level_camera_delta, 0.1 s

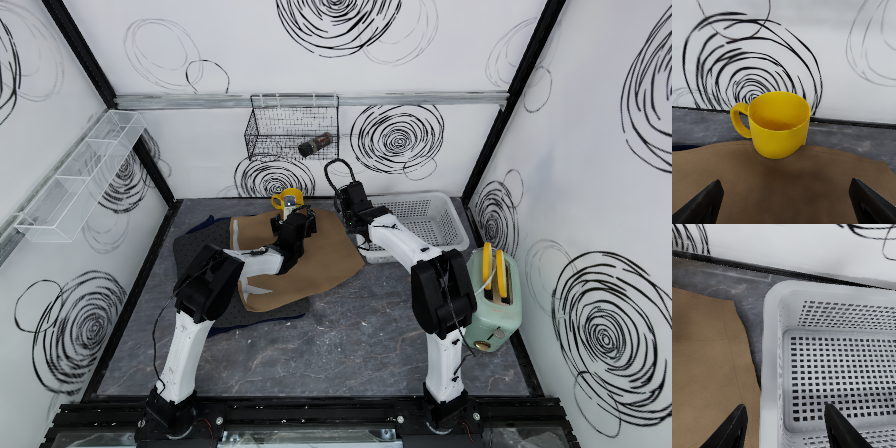R 77 725 627, 7 73 68, 98 -16 8, 54. L -143 772 691, -12 27 95, 99 -2 13, 90. Camera 881, 0 76 65, 100 0 0

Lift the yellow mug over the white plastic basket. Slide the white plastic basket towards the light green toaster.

R490513497484501493499 L486523534494495503500
